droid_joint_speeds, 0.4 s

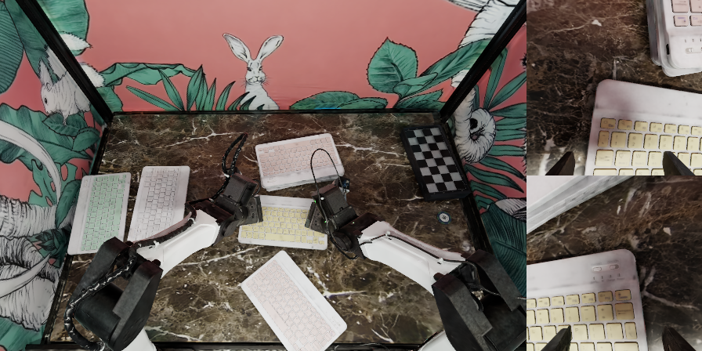R joints 33 101 54 -15 10 45, 352 -118 42, 49 10 -87, -22 -95 -23, 66. L joints -30 106 62 -16 -5 -36, 375 93 46, 46 -19 -87, 5 -97 24, 66. Camera 38 31 865, 48 2 -88, 0 -100 -2

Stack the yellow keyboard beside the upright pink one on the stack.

[-0.02, 0.09, -0.05, 0.14, -0.01, -0.01, 0.28, 0.00, 0.08, -0.05, 0.13, 0.00, 0.00, 0.28]
